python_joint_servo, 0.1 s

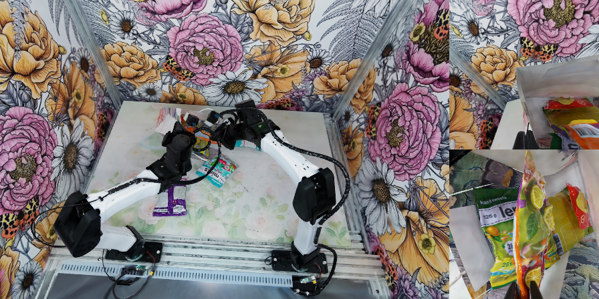R joints 32 107 98 -35 -34 -34, 376 40 246, 21 79 -58, 98 -20 8, 10. L joints -39 76 51 15 -54 25, 374 168 304, 96 26 -9, 17 -83 -54, 3. Camera -174 -12 980, 56 1 -83, 5 -100 3
right.servo_j([0.554, 1.864, 1.707, -0.609, -0.598, -0.598])
right.gripper.move(0.010)
left.servo_j([-0.684, 1.320, 0.895, 0.263, -0.935, 0.431])
left.gripper.move(0.003)

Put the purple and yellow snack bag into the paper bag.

right.servo_j([0.578, 1.923, 1.782, -0.613, -0.580, -0.582])
right.gripper.move(0.008)
left.servo_j([-0.684, 1.320, 0.895, 0.263, -0.938, 0.431])
left.gripper.move(0.000)
